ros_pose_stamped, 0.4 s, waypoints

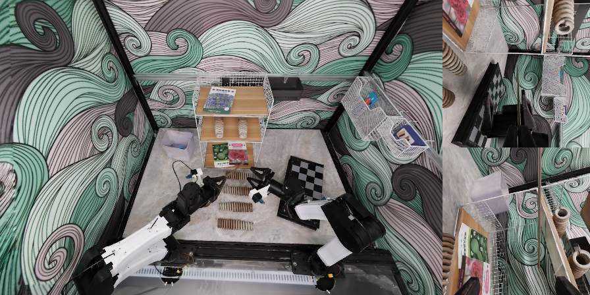R 313 -26 177, 50 87 0, 22 -12 97, 65. L 254 95 225, 75 -63 -20, 15 -13 98, 3. Camera -101 60 897, 61 7 -79, 8 -100 -2
right_pose: {position: {x: 0.3131, y: -0.0262, z: 0.1766}, orientation: {x: 0.266, y: 0.656, z: 0.700, w: 0.093}}
right_gripper: {position: 0.0650}
left_pose: {position: {x: 0.2544, y: 0.0953, z: 0.2253}, orientation: {x: 0.702, y: 0.326, z: 0.272, w: 0.572}}
left_gripper: {position: 0.0027}

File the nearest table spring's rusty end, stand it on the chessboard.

right_pose: {position: {x: 0.2855, y: -0.0079, z: 0.1589}, orientation: {x: 0.367, y: 0.677, z: 0.637, w: 0.008}}
right_gripper: {position: 0.0660}
left_pose: {position: {x: 0.2663, y: 0.1094, z: 0.2119}, orientation: {x: 0.763, y: 0.378, z: 0.251, w: 0.461}}
left_gripper: {position: 0.0000}
